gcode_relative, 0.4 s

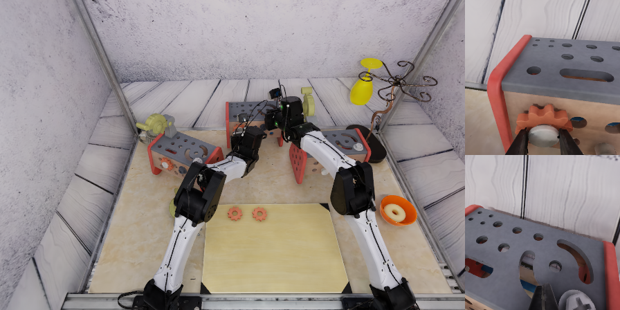R 667 -28 177, 86 35 -38, 38 -93 0, 0. L 613 88 127, 95 19 -25, 19 -98 0, 26. Camera -125 94 848, 65 2 -76, 1 -100 -2

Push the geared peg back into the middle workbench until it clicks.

T1 G91 G1 X0.1 Y-0.3 Z1.4 A0.0 B-0.2 C0.0 S0.0
T2 G91 G1 X1.6 Y4.6 Z0.7 A0.0 B0.1 C0.1 S9.4
